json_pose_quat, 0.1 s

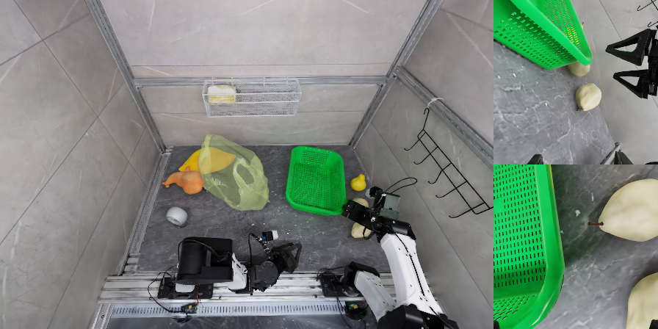R 238 -360 139, 61 -7 -79, -39 -89 -22, 90. L 114 -101 114, 65 -75 -12, -35 -43 83, 45. Camera -123 76 883, 64 0 -77, -1 -100 0
{"right": {"position": [0.238, -0.360, 0.139], "rotation": [0.043, -0.918, 0.225, -0.323], "gripper": 0.090}, "left": {"position": [0.114, -0.101, 0.114], "rotation": [0.530, 0.746, 0.047, 0.400], "gripper": 0.045}}

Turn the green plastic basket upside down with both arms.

{"right": {"position": [0.272, -0.348, 0.144], "rotation": [0.009, -0.913, 0.230, -0.336]}, "left": {"position": [0.122, -0.115, 0.111], "rotation": [0.541, 0.728, 0.101, 0.409]}}
